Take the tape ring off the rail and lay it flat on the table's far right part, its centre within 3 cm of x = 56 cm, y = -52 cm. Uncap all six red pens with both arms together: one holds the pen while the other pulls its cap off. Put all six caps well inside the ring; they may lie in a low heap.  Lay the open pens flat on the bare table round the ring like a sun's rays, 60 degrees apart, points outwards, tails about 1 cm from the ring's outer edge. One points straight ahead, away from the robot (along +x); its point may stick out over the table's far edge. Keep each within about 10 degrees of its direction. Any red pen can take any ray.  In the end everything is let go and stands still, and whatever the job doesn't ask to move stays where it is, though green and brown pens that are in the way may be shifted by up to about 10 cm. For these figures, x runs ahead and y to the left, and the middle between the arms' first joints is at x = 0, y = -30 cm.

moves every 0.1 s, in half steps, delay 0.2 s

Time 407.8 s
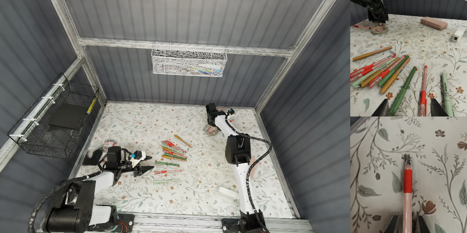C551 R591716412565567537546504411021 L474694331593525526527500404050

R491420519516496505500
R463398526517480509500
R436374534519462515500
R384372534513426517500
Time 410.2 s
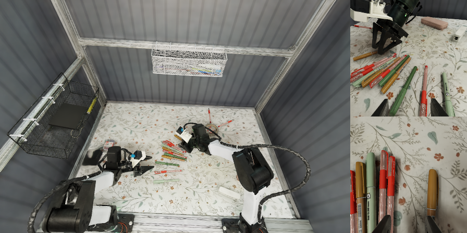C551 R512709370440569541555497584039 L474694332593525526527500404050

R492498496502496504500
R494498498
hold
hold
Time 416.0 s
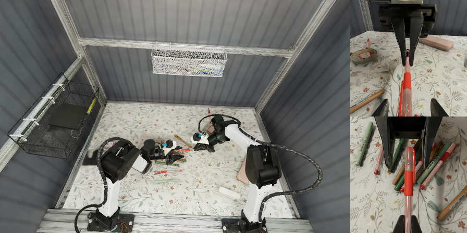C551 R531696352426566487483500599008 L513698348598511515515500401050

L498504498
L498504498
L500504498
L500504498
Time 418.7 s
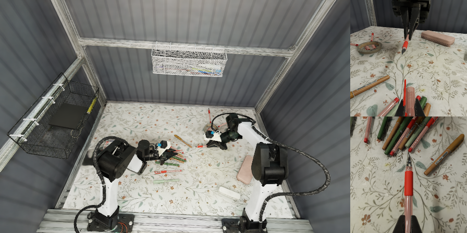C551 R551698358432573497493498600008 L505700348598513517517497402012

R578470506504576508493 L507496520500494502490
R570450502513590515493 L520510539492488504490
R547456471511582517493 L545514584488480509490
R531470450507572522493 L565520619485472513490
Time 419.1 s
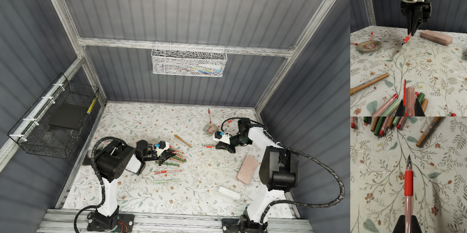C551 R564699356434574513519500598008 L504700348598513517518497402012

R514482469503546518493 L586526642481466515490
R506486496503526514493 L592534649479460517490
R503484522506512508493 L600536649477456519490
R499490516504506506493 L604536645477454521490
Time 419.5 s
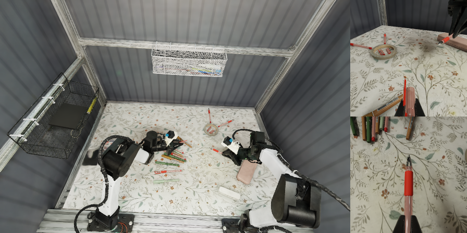C551 R569696346438570535550501586008 L516699366595517525526496404012

R498494508 L607532632477450523490
R498496504 L607532622479448525490
R498498502 L602534601479448527490
L597538585482446529490
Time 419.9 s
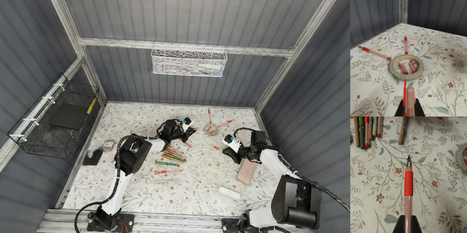C551 R570695348438568539554500584008 L536697387588524540542494410012

L582542564484446529490
L571544550486446531490
L554548527489458523490
L541550514493468516490
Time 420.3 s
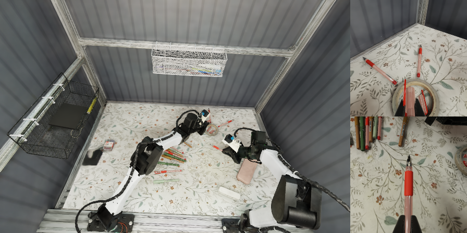C551 R569694349437567540554501584008 L557695398577533555559497419012

L518570503493478512490
L508578504493486510490
L486588507491488511490
L478588509491492511490
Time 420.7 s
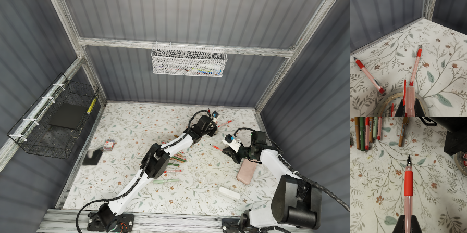C551 R569694349437567540554501584008 L567700397569540561566500425012

L482562509494492506490
L485546511496492504490
L487536513498492502490
L487532513498492502490
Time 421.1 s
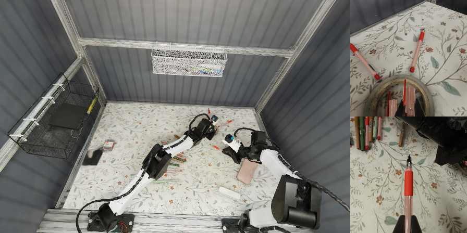C551 R569694349437567540554501584008 L566708396566546559567500426012

L487532513498492502490
L487532513498492502490
L489528513498494502490
L493516510
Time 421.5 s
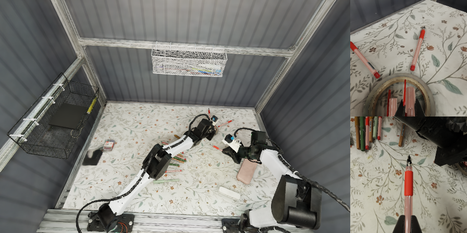C551 R569694349437567540554501584008 L566710396565547560567500426012

L496500506
L500492504
L502492502
L502492502
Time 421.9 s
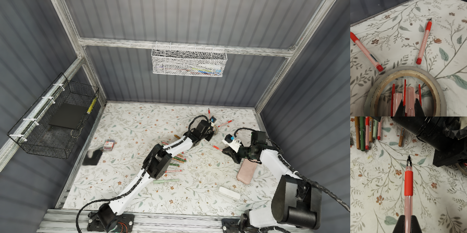C551 R569694349437567540554501584008 L564713397563548560569500428012

L502492500
L502494500
L502494500
L502494500
L502494500
L502494500
L502494500
L502494500
L502494500
L502494500
L502494500
L502494500
L502494500
L502494500502500498514
L502494500502500498513
L502496500502500498511
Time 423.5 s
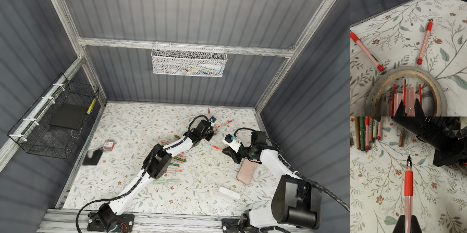C551 R569694349437567540554501584008 L564713397563548561569500428012

hold
hold
hold
L498504498
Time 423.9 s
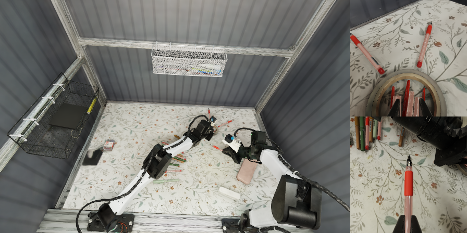C551 R569694349437567540554501584008 L564712398564547561569500428024

hold
L500454506506500496500
L501408512512500491500
L483388513514506495500
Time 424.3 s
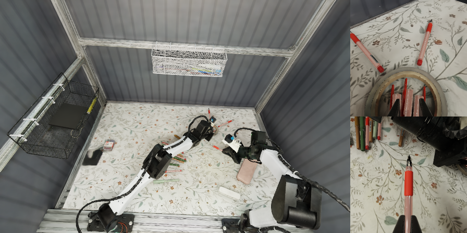C551 R569694349437567540554501584008 L564713398563547561569500428024

L465370512516514501500
L426374496517528513500
R502500502 L397394478517540523500
R500498528502502498493 L369430455512544527506
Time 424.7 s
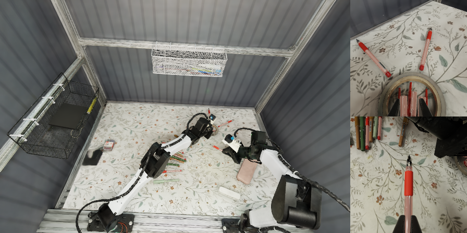C551 R569694349437567540554501584008 L561705398565546561567503426024

R499496554502502496493 L361452442510546528506
R492484607504504496493 L363472419507546524500
R486466647510504493493 L369478405505548520500
R471462674514504495493 L378484389505548516500
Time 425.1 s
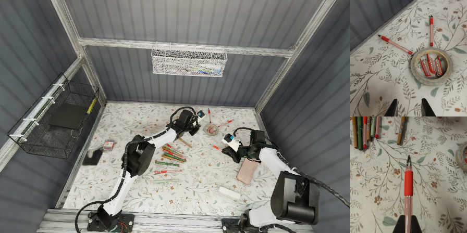C551 R570696352437568538554503584008 L537696394566554552554513417029

R464468680514506495493 L383482380505548510500
R450482679514506497493 L391490368504546506500
R439490676512508497493 L396498361502544504500
R427500668514508499493 L406506353502542500500
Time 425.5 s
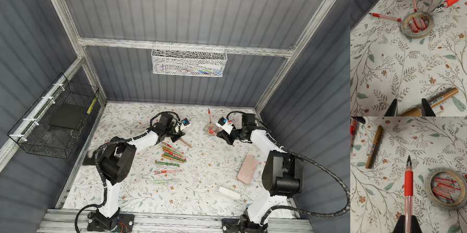C551 R565693378438567540554499584008 L514696378569561539537517409029

R419504665516508501493 L414510348502542498500
R414514649516508503493 L421514342502540494500
R413520637516508503493 L427516340501538490500
R429536594510506503493 L437528345495532488500
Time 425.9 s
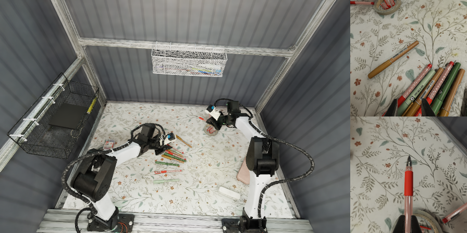C551 R552696403438565544554494584008 L495699356573562528522517404029

R445548561504502502493 L446538355491528488500
R469552528498502500493 L469550402486520495500
R487550519498502500493 L483556441482512499500
R496546502492502500493 L499534474486508501500
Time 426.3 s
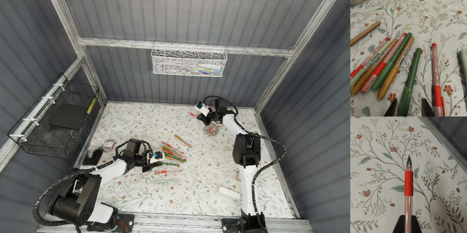C551 R541705416437564544553494584008 L483706334577561519512515402029

R500546496490502501493 L501520482490506499500
R500532496494502500493 L503504486494506496500
R500520500 L503502486494504496500
R498510502 L503502486494504496500
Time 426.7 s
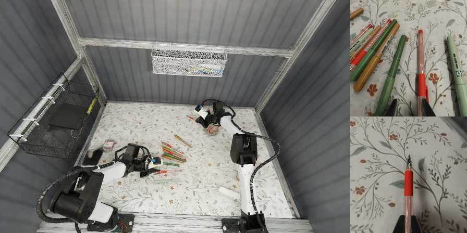C551 R541713415437567541553499585008 L482711331576563515510512401029

R496504504 L501502486494504496500
R496504504 L501502486494504496500
R496504504 L501502488494504498500
R498504506 L499504488494502498500
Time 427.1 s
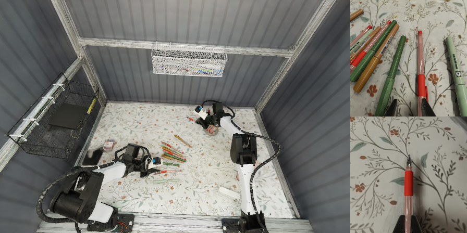C551 R541714414438567540553500585008 L482711331577562515509512401029

R498504506 L500504492
R498504506 L500502496
R498502504
hold
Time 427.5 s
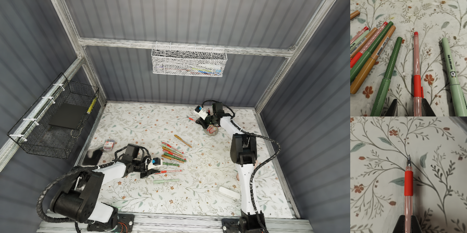C551 R541715415437567540554500584008 L482711329578562512508510401029

R500496502
R500496502
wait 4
R500498500500500500515 L498512498496500502500
R500498500500498500515 L498526494490500505500
R500498500500500500512 L498530492488500505500
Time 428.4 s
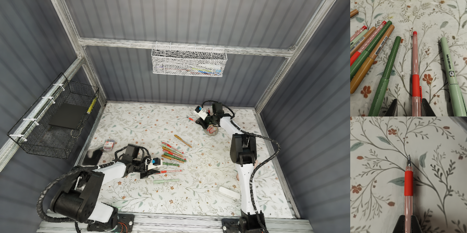C551 R541715415437567540554500584009 L482711329578562512508509401029

R500498500 L498526492488500503500
R498456506506500502500 L498520494492500502500
R497416510512500503500 L498518494492500502500
R496398494498514506500 L498522494492500504500
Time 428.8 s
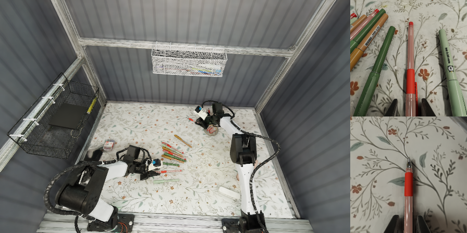C551 R541715415437567540554500584021 L481716327577564507508502400029

R495386476480528509500 L495528490490500507500
R493386446451554517500 L494528492490498509471
R488400421423574522500 L491528490491498511471
R488436394403588523522 L489526489491498513489
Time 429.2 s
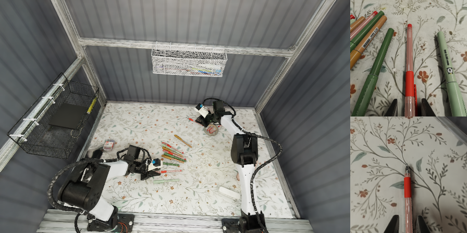C551 R541708415439567542561506579021 L482716328579561506507500400021

R491468378391596520522 L487528487491498513489
R500490362386604512512 L487528487491496513489
R508494353386608504500 L487526487491496513490
R516484347392614496500 L488492501505494510490
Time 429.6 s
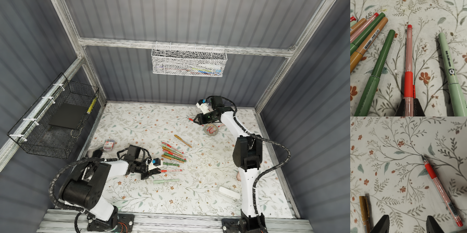C551 R538698402446577533582540541043 L483716328579561505507500400012

R522472345397616490500 L489458513518492507490
R530466344407616481500 L504428536519480513490
R534462346414614473500 L521408555515472515490
R526464384443576477500 L554420569491458527490
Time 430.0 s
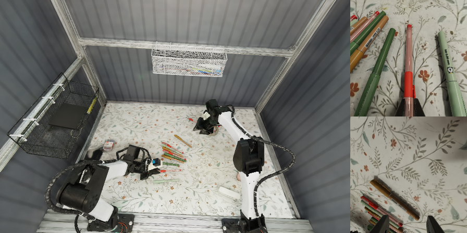C551 R538699382459590513586543472043 L481714328577563509509503400012

R516466425469542486500 L578438578474446535490
R513474451481522491500 L600438567472438536490
R516478461485518491500 L605440554476434533490
R524476427469546480500 L596432527487450521490
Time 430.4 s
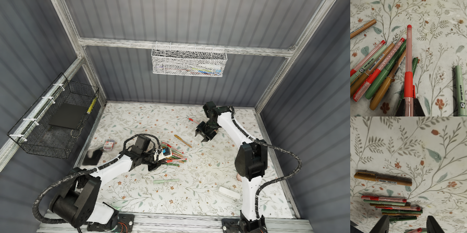C551 R539696368468595501571525434043 L493701337568571517521504402012

R532472394454576466500 L589424511496466508490
R512474393460570468500 L548448505500476502490
R491476408475554475500 L519470511502482500490
R464492432489528487500 L501486514502486500490
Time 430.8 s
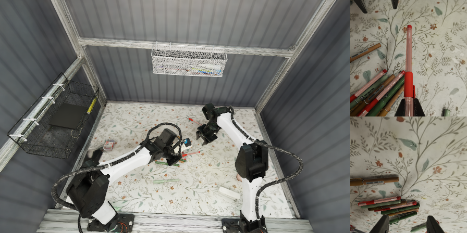C551 R540695361474596493556509418043 L512690339557579522536500407012

R449506447496512496500 L503486516504490500490
R464504468500506500500 L507482516506494498490
R485494485 L509480516508494496490
R504482492504506500500 L509478516508496494490
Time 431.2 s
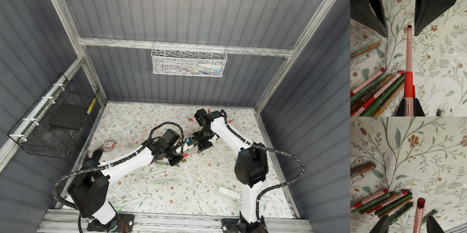C551 R533697350479597488546499411043 L512690338554581523541498409012

R510480491 L509480512508498496490
R511480487 L511480509508500494490
R511480487 L510482507506502496490
R511482487 L506488504
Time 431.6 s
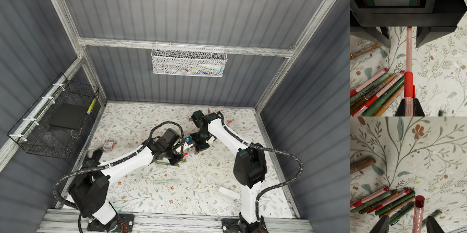C551 R530698350478597489544500410043 L512690340553581525543499410012

R509488489 L502492502
R508498492
R506504494
R504506496
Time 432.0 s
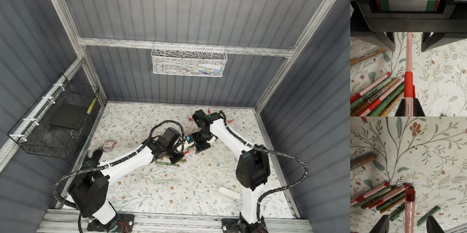C551 R531695349477597491544502410043 L513688341555579527543500410012

R504506498
R504504500
R502504502
hold
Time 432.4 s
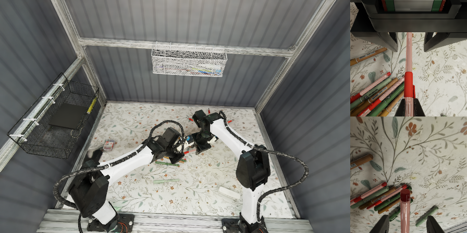C551 R531695349478597490544501410043 L513688341555579527543500410012

hold
hold
hold
R498502502500500500460
R498502502500500500460
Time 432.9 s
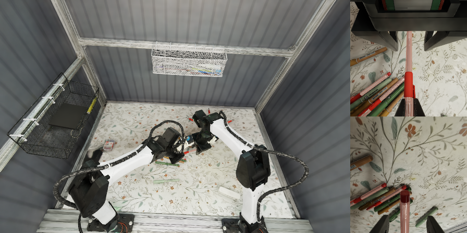C551 R532695349478597490544500410043 L513688341555579527543501410012

R500502502500500500478
R500502500498498500493
R500502500500498500493
R498502500500498500493
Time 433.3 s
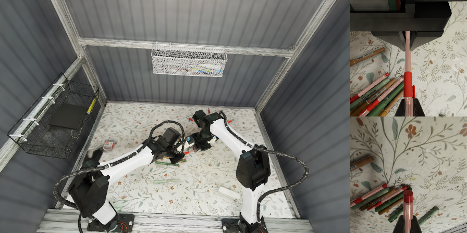C551 R532695349478597490543501410008 L513688340555579525542500409012

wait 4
R555516523507506478493 L461520486491494515490
R613530548513512453493 L426540470481490527490
R658534561518516435493 L397552452472488538490
R702538575523520417493 L374562435465486548490
R720530574523522411493 L362568421459486554490
R685512550520516421493 L382560422461490548490
R630500533511466449493 L417548440470494536490
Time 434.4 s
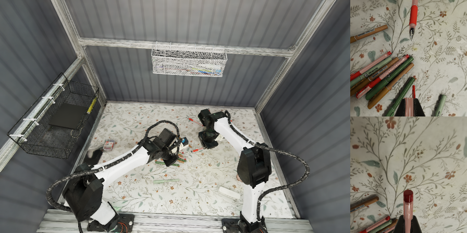C551 R551699357501600497535497406008 L502691336544587522547498412012

R596494527501420474493 L444536459479496525490
R573486520494388492493 L481524491491496515490
R561470515494374502493 L505518514498496508490
R544456506500368504493 L543508554506492498490
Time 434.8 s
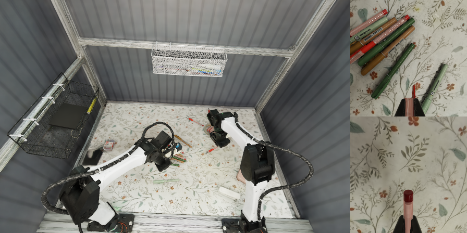C551 R571702361524597500549488414008 L493695330531594514551496414012

R528452500502364508493 L579498588513492489490
R520460493502386508493 L611490618521490481490
R516470491502410508493 L625486631525488477490
R506480496504442506493 L632486635527488473490
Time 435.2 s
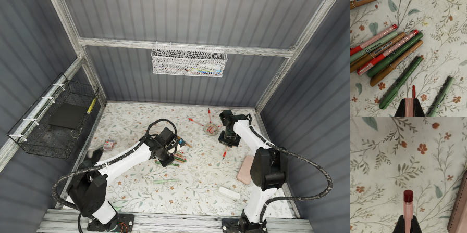C551 R581699359519598506589485457008 L498694339532593519553500415012

R498484502506466506493 L636488637528486470490
R492484508510482503493 L636492635528486468490
R490482509510492505493 L640494635530486466490
R492482508512498505493 L642494634530486462490
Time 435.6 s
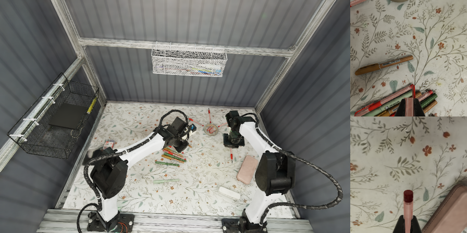C551 R583698357515599507598486485008 L518690360543583534557504418012

R492482508512500505493 L642496634532486458490
R494484508510500503493 L641498630534484454490
R494490508508500502493 L641500626535484450490
R496498506 L639500617535484444490
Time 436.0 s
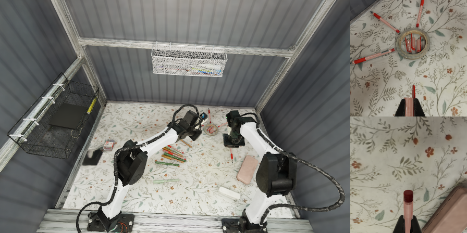C551 R583696357514599510598487488007 L539688380555567550563506423012

L634496609539486440490
L596534575526490457490
L562572543513494475490
L529598514498498492490
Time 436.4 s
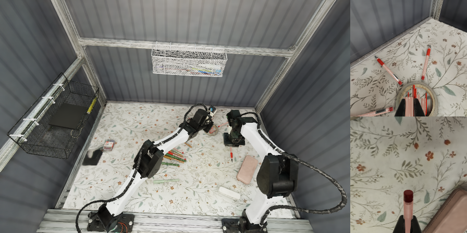C551 R582695358513598513599488488007 L560688399565541564569503428012

L516602505494498500490
L506608496488500507490
L500614492487502511490
L500594492488502509490
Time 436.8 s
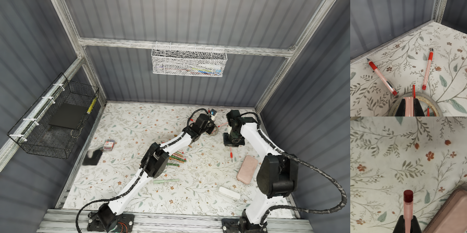C551 R582695358513598513599488488007 L564699402565538565570501429012

L502578492490502507490
L504566492492502504490
L504562492492502504490
L504562492492502504490
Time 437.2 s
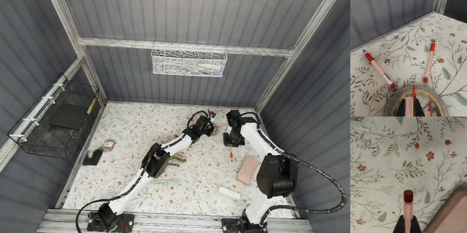C551 R582695358513598513599488488007 L564704402565541565570501429012

L505562490492502504490
L504554492494502504490
L504532496
L502506498
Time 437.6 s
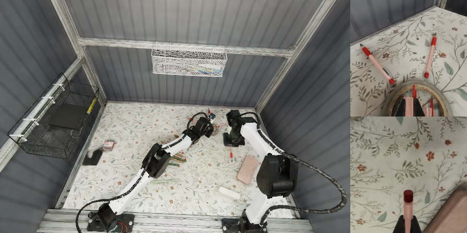C551 R582695358513598513599488488007 L563709401564543564570501429012

L504490500
L504490500
L504490500
L502490500
